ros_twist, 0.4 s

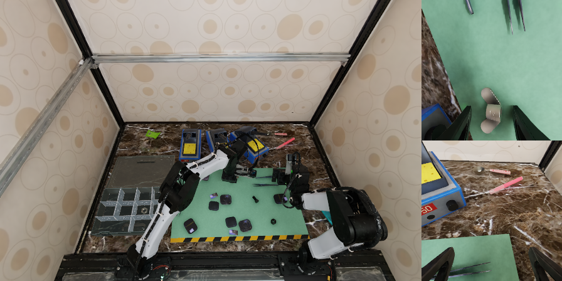R 383 -311 62, 86 -10 -50, -8 -99 6, 91. L 374 -63 22, 15 -22 -96, -95 25 -21, 51. Camera -118 64 898, 63 -2 -77, -2 -100 1

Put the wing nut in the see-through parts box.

right_twist: {linear: {x: 0.000, y: 0.000, z: 0.000}, angular: {x: 0.00, y: 0.00, z: 0.00}}
right_gripper: {position: 0.091}
left_twist: {linear: {x: -0.001, y: 0.006, z: 0.001}, angular: {x: 0.04, y: 0.02, z: -0.01}}
left_gripper: {position: 0.000}
